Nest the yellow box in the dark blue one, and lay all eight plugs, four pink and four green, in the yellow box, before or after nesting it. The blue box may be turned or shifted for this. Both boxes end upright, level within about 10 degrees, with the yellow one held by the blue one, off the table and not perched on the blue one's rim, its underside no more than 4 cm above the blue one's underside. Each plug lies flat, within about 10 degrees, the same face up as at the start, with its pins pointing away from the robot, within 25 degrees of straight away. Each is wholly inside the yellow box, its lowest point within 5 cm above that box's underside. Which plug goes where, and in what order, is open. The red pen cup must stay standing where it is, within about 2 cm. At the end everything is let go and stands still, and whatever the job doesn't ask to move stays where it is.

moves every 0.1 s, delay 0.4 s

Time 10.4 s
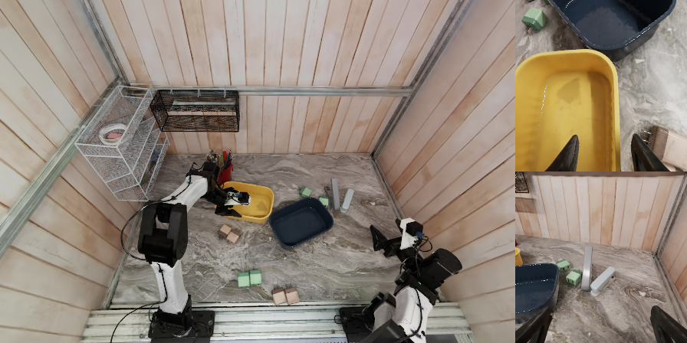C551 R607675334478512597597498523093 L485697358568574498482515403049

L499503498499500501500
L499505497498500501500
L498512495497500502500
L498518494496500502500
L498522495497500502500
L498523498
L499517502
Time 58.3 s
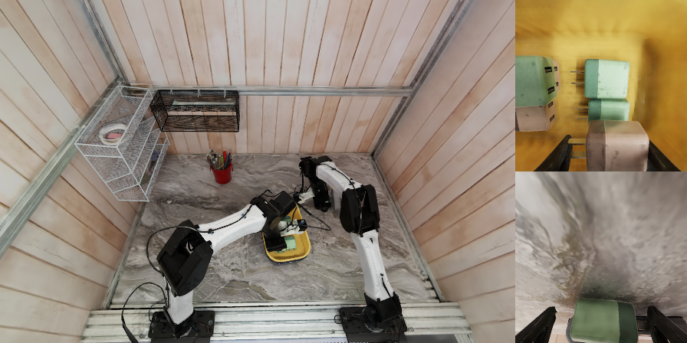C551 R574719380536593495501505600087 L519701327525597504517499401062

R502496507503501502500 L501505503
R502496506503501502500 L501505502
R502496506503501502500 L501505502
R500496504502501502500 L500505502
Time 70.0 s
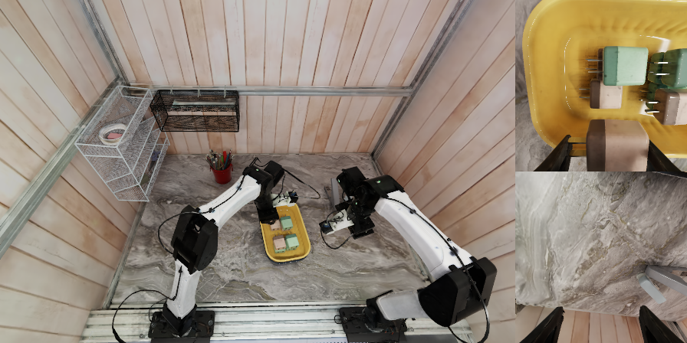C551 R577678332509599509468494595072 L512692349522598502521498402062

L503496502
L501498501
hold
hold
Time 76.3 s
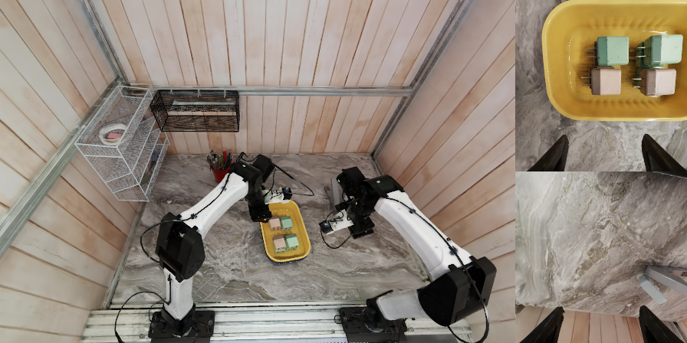C551 R577678332509599509468494595072 L506681346527596505517500401069

hold
hold
hold
hold
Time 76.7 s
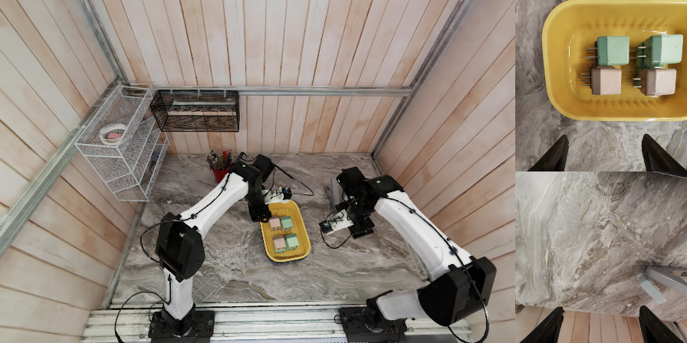C551 R577678332509599509468494595072 L506681346527596505517500401069

hold
hold
hold
hold
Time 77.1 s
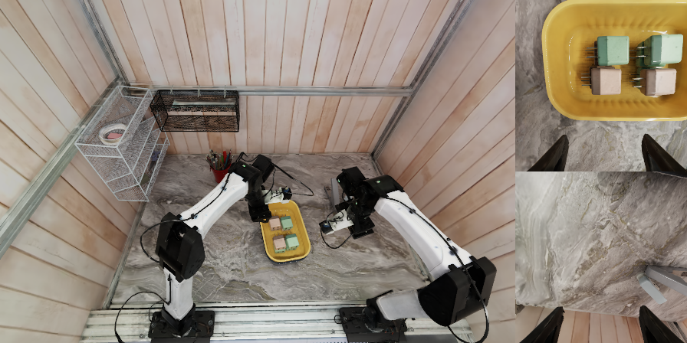C551 R577678332509599509468494595072 L506682346527596504517500401069

done
